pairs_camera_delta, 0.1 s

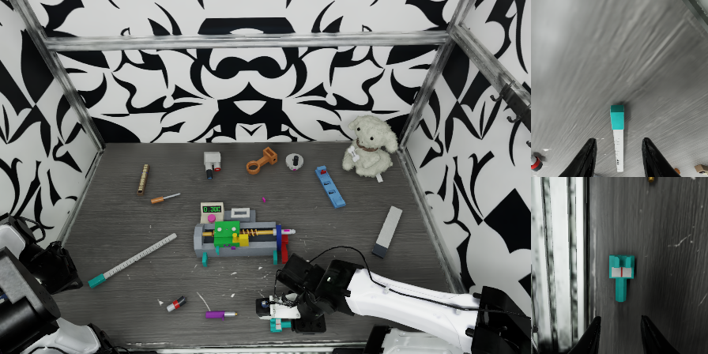R 73 338 756, -24 62 75, -5 -78 62, 36. L -491 259 813, 14 54 83, -59 -63 51, 39. Camera 861, 0 -64 -77

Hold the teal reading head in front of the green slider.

R: position x=+0 y=+0 z=+0 rotation rx=+0.0 ry=+0.0 rz=+0.0 grip=+1 | L: position x=+2 y=+4 z=+2 rotation rx=+1.5 ry=+0.9 rz=-2.1 grip=+1
